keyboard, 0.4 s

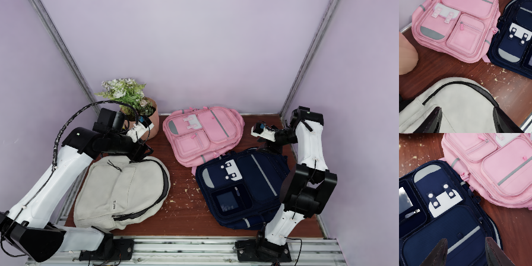R 246 650 474, -59 76 26, 25 -13 96, 41. L -217 587 424, 42 79 45, 72 2 -70, 57. Camera 876, -1 77 64, 100 1 0

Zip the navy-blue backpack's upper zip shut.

L> a44 r15 w3 i2 q3 x1
